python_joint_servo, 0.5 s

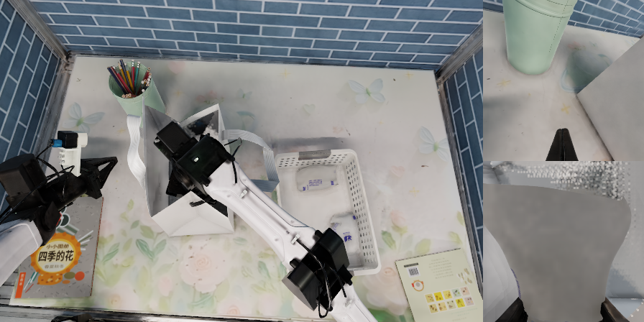R joints 51 147 143 -75 -10 58, 324 123 82, -1 26 -97, -13 -96 -25, 59. L joints 20 91 38 11 45 8, 381 315 104, 72 -50 -48, -35 -86 37, 0. Camera 147 -1 796, 34 1 -94, 6 -100 1
right.servo_j([0.888, 2.563, 2.495, -1.318, -0.171, 1.004])
right.gripper.move(0.059)
left.servo_j([0.355, 1.595, 0.663, 0.189, 0.793, 0.136])
left.gripper.move(0.000)

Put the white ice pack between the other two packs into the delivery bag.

right.servo_j([0.892, 2.600, 2.439, -1.299, -0.178, 0.925])
right.gripper.move(0.053)
